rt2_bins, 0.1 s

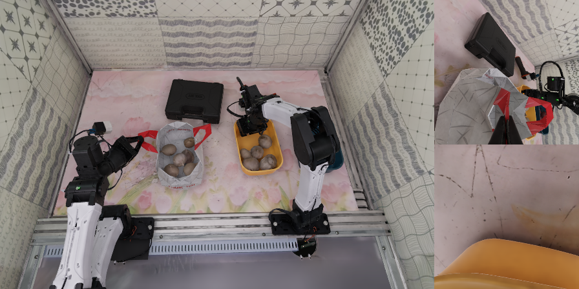R 375 -151 25, 21 11 -97, 31 -95 -4, 54. L 229 229 217, 79 -48 -37, 4 -57 82, 4. Camera -188 4 925, 49 -3 -87, -3 -100 1

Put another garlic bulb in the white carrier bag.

0 128 128 128 128 128 128 131 128 128 128 128 128 128 254
